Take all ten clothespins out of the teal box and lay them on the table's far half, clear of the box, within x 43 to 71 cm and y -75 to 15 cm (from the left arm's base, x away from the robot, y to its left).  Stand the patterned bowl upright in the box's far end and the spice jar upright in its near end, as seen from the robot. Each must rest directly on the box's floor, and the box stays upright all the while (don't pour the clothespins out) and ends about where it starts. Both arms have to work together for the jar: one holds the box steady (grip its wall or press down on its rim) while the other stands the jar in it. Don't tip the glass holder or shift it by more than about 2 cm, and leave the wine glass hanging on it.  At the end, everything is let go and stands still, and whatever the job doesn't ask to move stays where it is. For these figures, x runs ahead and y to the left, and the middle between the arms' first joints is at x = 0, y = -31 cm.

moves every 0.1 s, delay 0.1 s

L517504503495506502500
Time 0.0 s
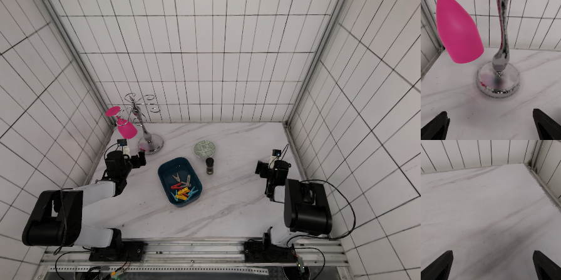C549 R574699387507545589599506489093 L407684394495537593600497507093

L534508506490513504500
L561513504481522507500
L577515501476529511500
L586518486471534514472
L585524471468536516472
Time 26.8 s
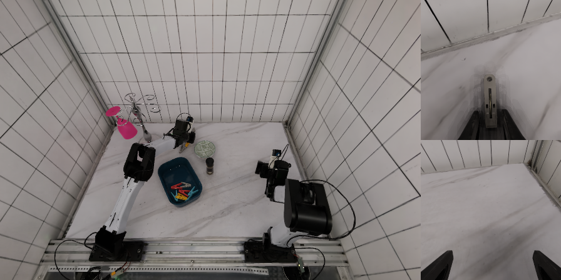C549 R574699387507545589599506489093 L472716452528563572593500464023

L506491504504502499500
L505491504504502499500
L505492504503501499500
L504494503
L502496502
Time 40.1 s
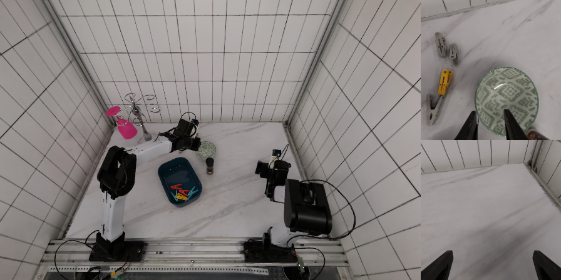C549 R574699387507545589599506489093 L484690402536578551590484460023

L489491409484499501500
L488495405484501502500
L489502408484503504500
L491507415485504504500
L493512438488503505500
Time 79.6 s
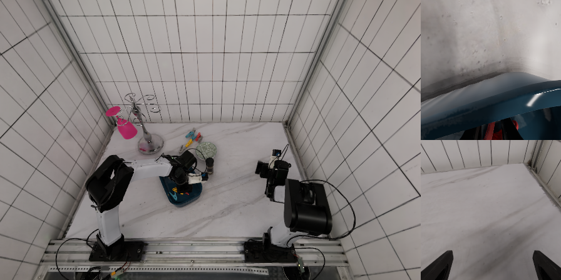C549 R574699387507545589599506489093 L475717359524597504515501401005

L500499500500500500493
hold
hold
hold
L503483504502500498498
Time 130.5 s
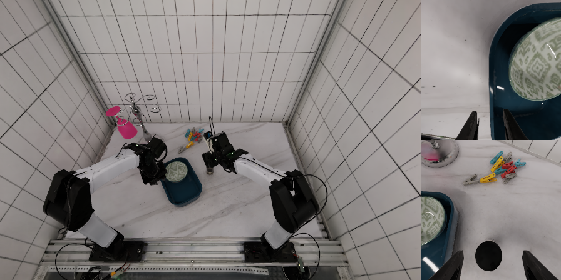C549 R500683387463572559585500552069 L443696359509599509587488547027

L500500502
hold
hold
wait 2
R496507502502500501500 L503507506502500499500
R492512505504500502500 L506515512504499499500
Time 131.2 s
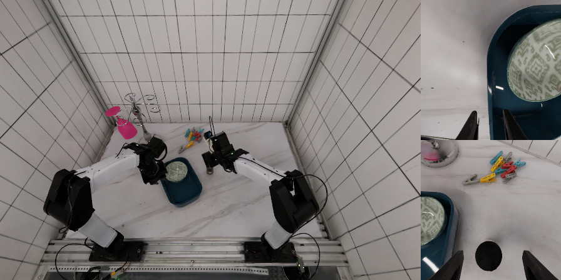C549 R500683387463571560585500552069 L444696361511599510587486547027

R493525503503500502500 L505524508502499499500
R495536502501500501500 L501530500499499501500
R496539499499500500500 L498527494498499502500
R496535499499499499500 L497521493498499502500
R495522500 L498513495
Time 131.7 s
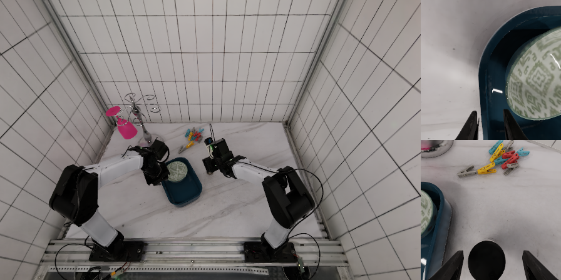C549 R501695387464573559586500551069 L444704362511599511587485546027

R495514500501499500500 L498509495
R495508500 L498508495
R495506500 L497508494
R495506499 L497508493
R496508498 L497508493497499502500
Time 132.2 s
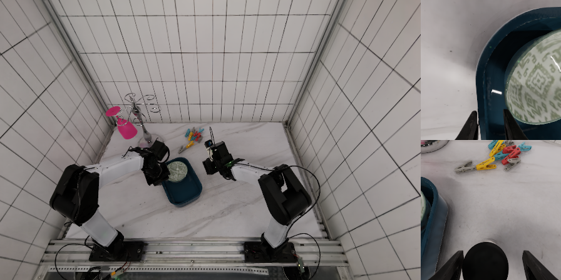C549 R501697387464571560586500551069 L445704363511599512587485546027

R496507498 L497506493
R498504498 L497504496
L498502497
L498501498
hold
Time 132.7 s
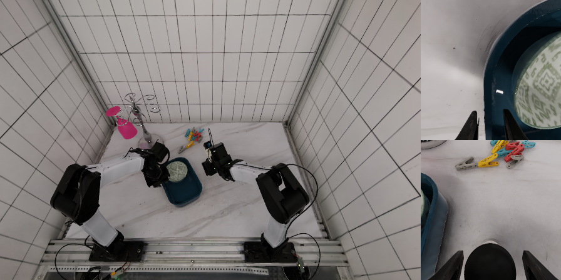C549 R500699387464572559585500552069 L444706361510599510587487547027

hold
hold
R500500500500500500460 L499499499500500500473
R500500500500500500460 L499499499500501500473
R500499500500500500460 L500499500500501500489
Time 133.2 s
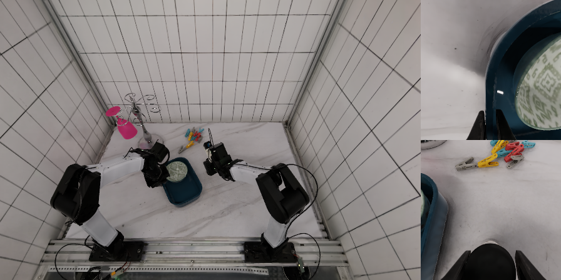C549 R500699387464572559585500552039 L444706361509599510587487548006

R500500500500500500462 L500499500500501500495
R500500500500500500462 L501499500501500499495
R500500500500500500462 L501499501501500499495
R498479501501500501490
R497458502502500502490
R494432497502498502490
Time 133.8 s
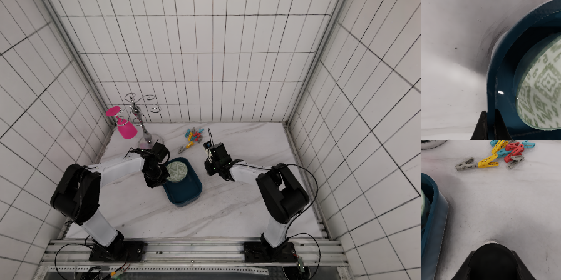C549 R500699386465573558585500552039 L444706361509599510587487548006

R490408494504496503490
R480399482505495504490
R475406468504494503490
R468442449500494500490
R465473439496495498490
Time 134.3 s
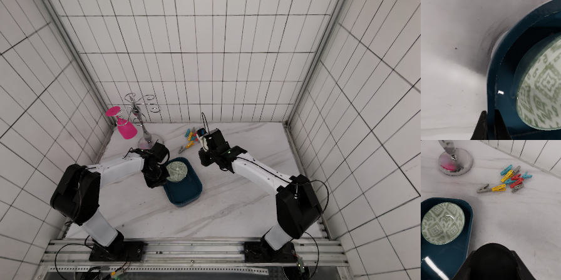C549 R488668376457570557580499560039 L444706361510599510587487548006

R466495438496497497490
R466499443498499499490
R474501459
R482507472502504503490
R492508488503506503490
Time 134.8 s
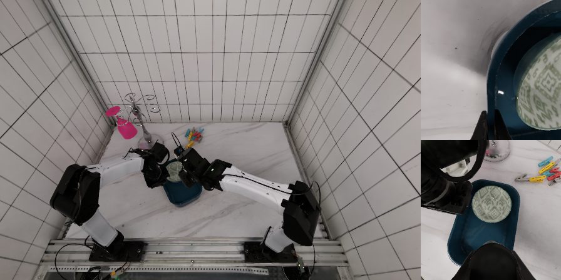C549 R475674353457576549574498567039 L444706361510599510587487548006

R495503499504506505490
R495493506505505506490
R495489507504504506490
R495487507504503505490
R495487506504502505490
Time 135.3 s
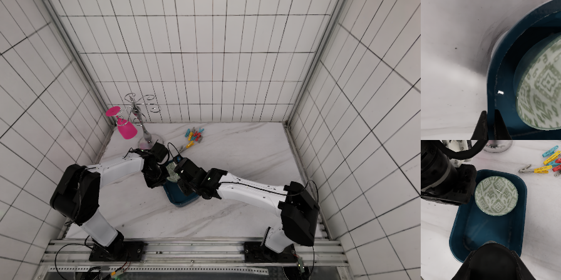C549 R475677352459575551576498565039 L444706361510599510587487548006

R495488506503502505490
R496488505503502505490
R497489505503502504490
R498491504502501503490
R499492502
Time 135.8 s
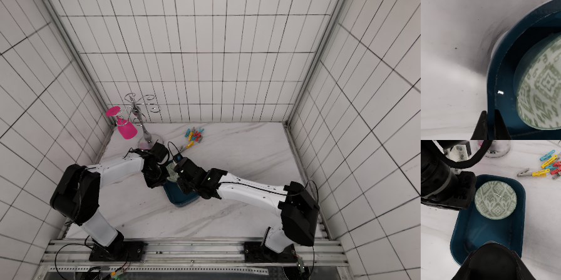C549 R474676353458573553577499563039 L444706361510599510587487548006

R499494501
R499494501
R499494501
R500495501
R500495501
R500495501
R499496501
R499497501
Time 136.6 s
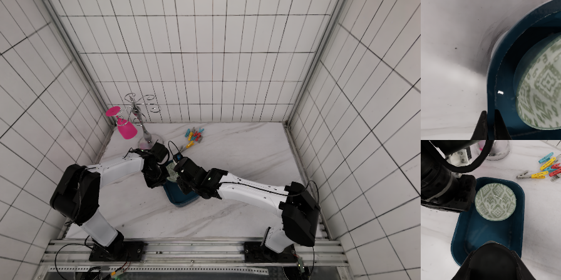C549 R474675353457572554577499563039 L444706361510599510587487548006

R499498500
hold
hold
hold
R496507503502500503490
R491513506503500506490
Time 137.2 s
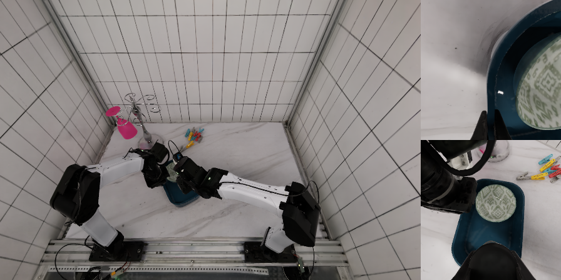C549 R473674353456572554577500563039 L444706361510599510587487548006

R493531505503500504490
R498550502
R502559500499500497490
R503560499498500496490
R503551499498500496490
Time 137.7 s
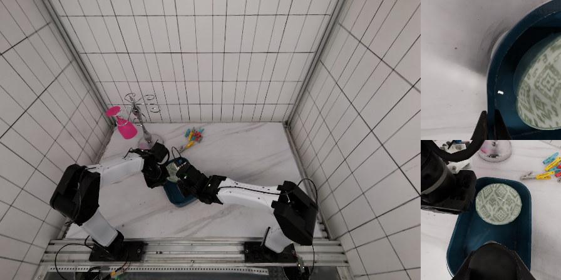C549 R472687354454570555577501563039 L444706361510599510587487548006

R504544498498500496490
R504535498498500497490
R505531498498500497490
R506526497498500496490
R505523497498500496490
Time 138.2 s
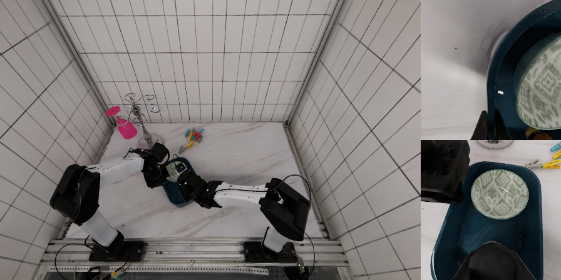C549 R472693354454569555577501564039 L444706361510599510587487548006

R506522497498500496490
R506522497498500496490
R507523497497500495490
R508523496497500495490
R508521496497500495490
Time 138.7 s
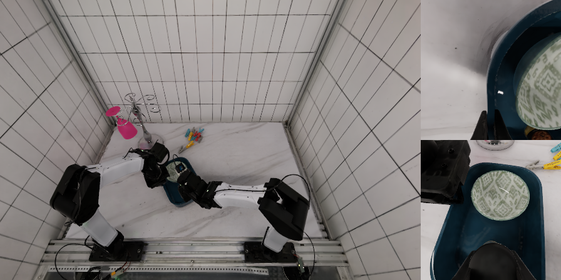C549 R473696354455571555577500564039 L444706361510599510587487548006

R505513497498500497490
R501504500
hold
R500501500500500500524
R501501500500500499524
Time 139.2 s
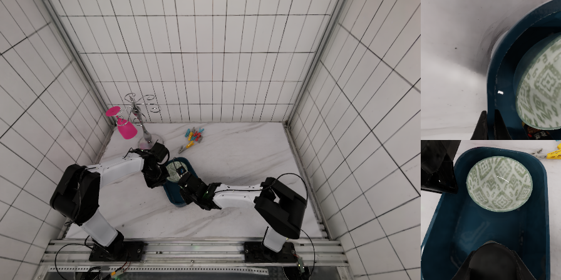C549 R473698353456572554577499563040 L444706361510599510587487548006

R501501500500500499522
R502502499
R502503499
R502502499
R502502499
R505485493500500500500 L500500500500500500523
R508467488 L500500500500500500523
R516453480 L500500500500500500518
